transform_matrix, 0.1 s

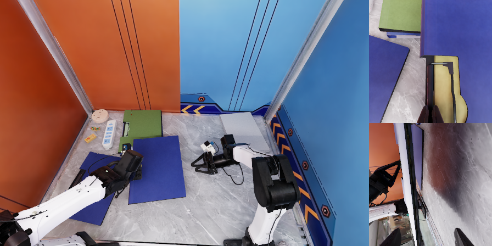R 306 -109 104, -7 94 -35, 2 -35 -94, 55. L 301 176 115, 62 6 -78, 11 -99 1, 6. Camera -56 -40 835, 65 -2 -76, -2 -100 1
right matrix: 0.997 0.018 -0.070 0.306 0.072 -0.347 0.935 -0.109 -0.007 -0.938 -0.347 0.104; gripper: 0.055
left matrix: 0.778 0.107 0.619 0.301 0.088 -0.994 0.061 0.176 0.622 0.008 -0.783 0.115; gripper: 0.006

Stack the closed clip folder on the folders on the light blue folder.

right gripper: 0.056
left matrix: 0.769 0.078 0.635 0.343 0.082 -0.996 0.023 0.181 0.634 0.035 -0.772 0.125; gripper: 0.000
